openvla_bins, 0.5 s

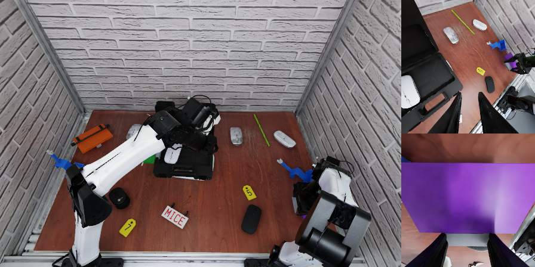R 362 268 838, -10 60 79, -7 79 -61, 60. L 36 48 765, 51 28 81, 77 28 -58, 32. Camera 881, 2 -63 -77

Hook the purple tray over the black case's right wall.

97 114 131 174 104 85 135 128 128 128 128 128 128 86
